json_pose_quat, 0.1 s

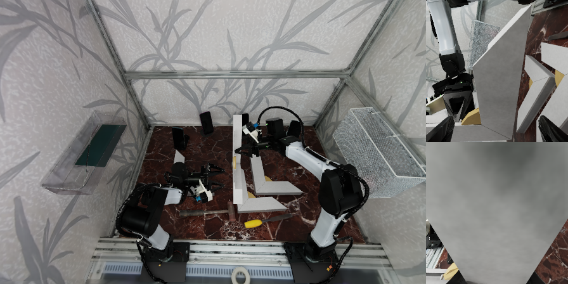R 382 -10 248, -2 97 -24, 96 -5 -27, 41. L 256 64 193, 1 -100 0, -26 0 -96, 91. Camera -89 80 892, 62 3 -79, 1 -100 -3
{"right": {"position": [0.382, -0.010, 0.248], "rotation": [0.495, -0.625, -0.480, -0.366], "gripper": 0.041}, "left": {"position": [0.256, 0.064, 0.193], "rotation": [0.092, 0.096, -0.700, 0.702], "gripper": 0.091}}

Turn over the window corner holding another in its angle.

{"right": {"position": [0.379, -0.007, 0.253], "rotation": [0.511, -0.605, -0.488, -0.367], "gripper": 0.026}, "left": {"position": [0.257, 0.064, 0.194]}}
